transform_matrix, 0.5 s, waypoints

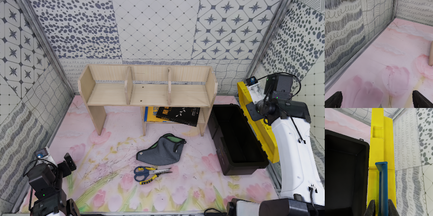R 333 -411 320, 66 -34 -67, 7 -86 50, 11. L 212 418 118, 82 43 -38, 47 -88 1, 88. Camera -117 -17 799, 68 -2 -73, -2 -100 1
right matrix: 0.746 0.068 0.663 0.333 0.380 -0.861 -0.339 -0.411 0.548 0.505 -0.667 0.320; gripper: 0.011
left matrix: 0.336 0.471 0.816 0.212 0.188 -0.882 0.432 0.418 0.923 0.008 -0.385 0.118; gripper: 0.088

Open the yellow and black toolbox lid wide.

right matrix: 0.714 0.045 0.699 0.334 0.278 -0.934 -0.224 -0.453 0.643 0.354 -0.679 0.340; gripper: 0.000
left matrix: 0.336 0.471 0.816 0.212 0.188 -0.882 0.432 0.417 0.923 0.008 -0.385 0.118
